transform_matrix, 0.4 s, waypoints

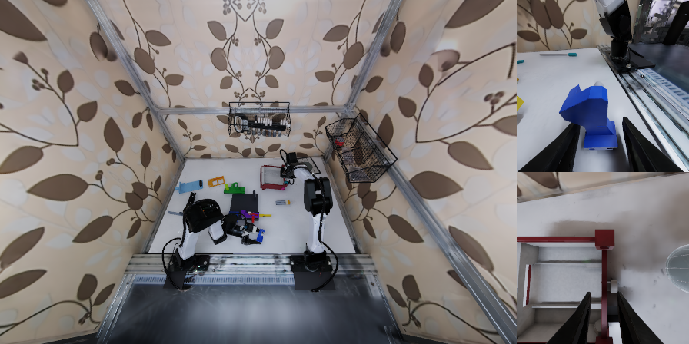R 518 -223 70, 49 14 -86, -1 -99 -17, 34. L 120 -49 31, -19 -95 -25, -98 19 -1, 55. Camera -140 -64 896, 64 2 -77, 1 -100 -2
right matrix: 0.869 -0.010 0.495 0.518 -0.090 -0.986 0.140 -0.223 0.487 -0.166 -0.858 0.070; gripper: 0.034
left matrix: -0.057 -0.981 -0.187 0.120 -0.245 0.195 -0.950 -0.049 0.968 -0.008 -0.251 0.031; gripper: 0.055

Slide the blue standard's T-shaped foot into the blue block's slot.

right matrix: 0.869 -0.009 0.495 0.518 -0.090 -0.986 0.140 -0.223 0.487 -0.166 -0.857 0.070
left matrix: -0.054 -0.982 -0.178 0.122 -0.248 0.186 -0.951 -0.050 0.967 -0.007 -0.253 0.032; gripper: 0.056
